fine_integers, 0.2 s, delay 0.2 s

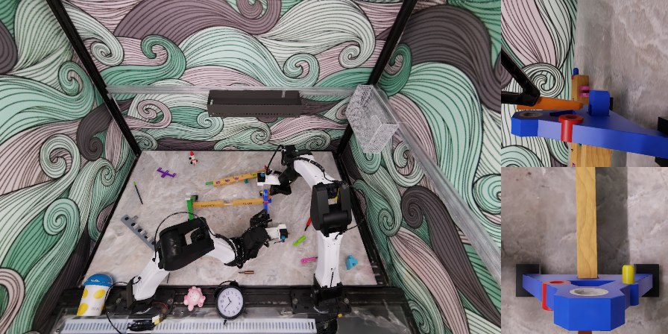R 395 -154 106, -4 46 -89, 100 6 -1, 6. L 308 -119 74, 92 -33 -22, -25 -7 -97, 30. Camera -134 -53 896, 65 -1 -76, 0 -100 1
39484,-15440,10640,-18863,-20032,-4534,609,30844,-11933,7419,-12955,15855,-14131,3044

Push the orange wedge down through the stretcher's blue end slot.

39615,-14950,9914,-18841,-20037,-4576,0,30844,-11933,7419,-12955,15855,-14131,3088
